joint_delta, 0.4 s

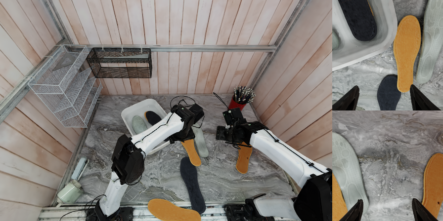R joints 15 81 60 -44 12 24, 326 -252 128, 44 -8 -89, -20 -98 -1, 72. L joints -49 125 119 -77 -7 -60, 311 -17 131, 17 -1 -99, 21 -98 4, 75. Camera -51 61 801, 63 -1 -77, -2 -100 0

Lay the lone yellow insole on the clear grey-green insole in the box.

R411449408546490460501 L458594595487472460501
